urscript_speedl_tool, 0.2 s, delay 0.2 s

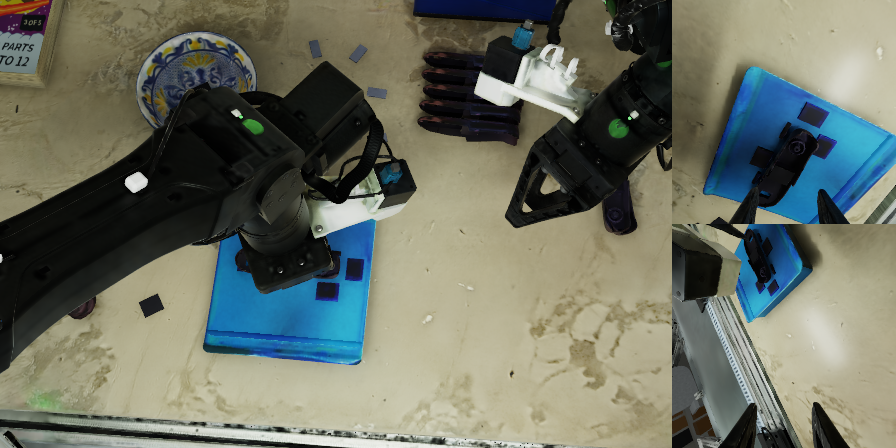R 134 721 250, -56 76 -34, 51 64 58, 39. L -72 788 228, 7 100 -1, 33 -3 -94, 40. Camera 860, -4 95 31, 100 4 0

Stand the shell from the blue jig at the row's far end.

speedl(in_tool([0.000, 0.000, 0.000, 0.00, 0.00, 0.00]), a=5) # right
rq_move(150) # right
speedl(in_tool([0.004, 0.004, 0.001, 0.00, 0.00, 0.67]), a=5) # left
rq_move(145) # left
